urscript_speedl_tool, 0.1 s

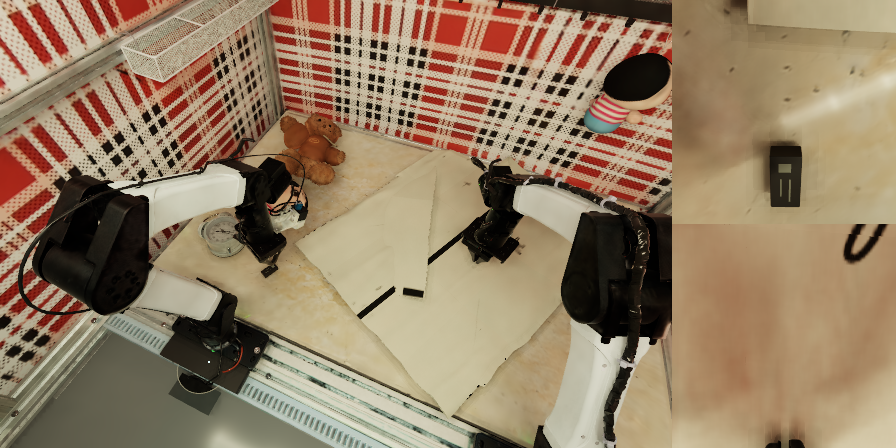R 335 676 408, 3 100 2, 69 -1 -72, 6. L -158 637 394, 0 100 1, 66 1 -75, 36. Camera 700, 0 80 60, 100 0 0

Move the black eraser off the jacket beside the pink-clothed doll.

speedl(in_tool([0.000, 0.000, 0.000, 0.00, 0.00, 0.00]), a=5) # right
rq_move(255) # right
speedl(in_tool([-0.002, -0.001, -0.034, 0.00, 0.00, 0.00]), a=5) # left
rq_move(158) # left
